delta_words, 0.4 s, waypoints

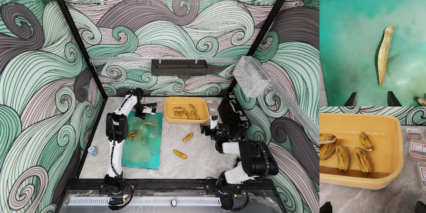R 348 804 518, -14 39 91, 99 3 13, 93. L -116 800 583, 24 97 4, -11 7 -99, 33. Camera 892, 0 76 65, 100 0 0

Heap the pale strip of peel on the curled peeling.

R right 0 L right 15 down 10 near 2 tipnear 3 cw 6 tipright 1 open 1
